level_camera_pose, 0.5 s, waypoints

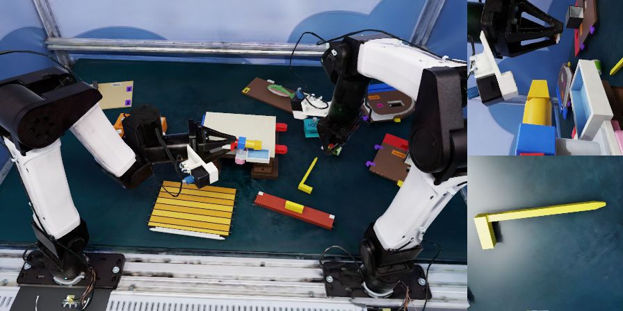R 224 571 554, -3 100 0, 60 2 80, 25. L -8 547 539, 99 3 15, -2 99 -10, 17. Camera 686, 0 74 68, 100 0 0
R556643388497600500560502580025 L498637385599503515498599490017

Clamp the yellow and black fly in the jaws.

R531637387495600497529504596023 L498637385599503515498599490000
